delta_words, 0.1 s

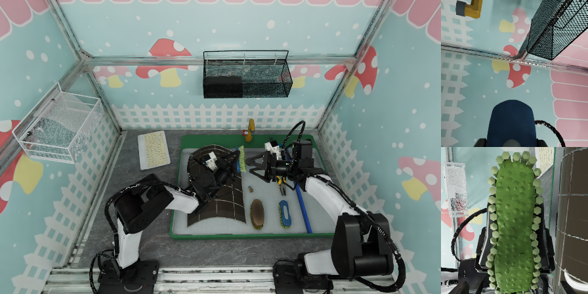R 125 640 440, -94 24 24, 25 97 2, 67. L 78 653 495, 63 -18 76, -26 -97 -1, 34. Camera 878, 1 77 64, 100 -2 0

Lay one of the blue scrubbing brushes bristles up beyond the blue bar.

R left 7 down 7 away 14 tipnear 1 cw 3 open 1 L down 1 away 1 tipaway 0 close 11
